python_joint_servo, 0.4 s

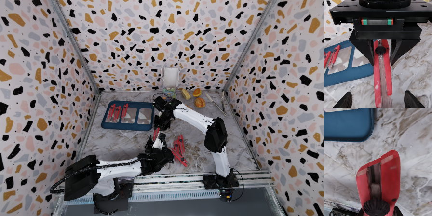R joints 43 121 111 -67 -17 55, 306 44 130, -3 35 -94, -19 -92 -34, 32. L joints -73 79 37 -3 -62 -20, 230 60 152, 94 -6 -34, -18 -92 -33, 62. Camera -113 73 882, 61 -8 -79, -9 -100 3
right.servo_j([0.744, 2.118, 1.939, -1.169, -0.288, 0.965])
right.gripper.move(0.032)
left.servo_j([-1.271, 1.387, 0.653, -0.057, -1.077, -0.354])
left.gripper.move(0.062)

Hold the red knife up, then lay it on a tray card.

right.servo_j([0.745, 2.115, 1.953, -1.162, -0.298, 0.963])
right.gripper.move(0.000)
left.servo_j([-1.200, 1.458, 0.610, 0.115, -1.035, -0.224])
left.gripper.move(0.063)
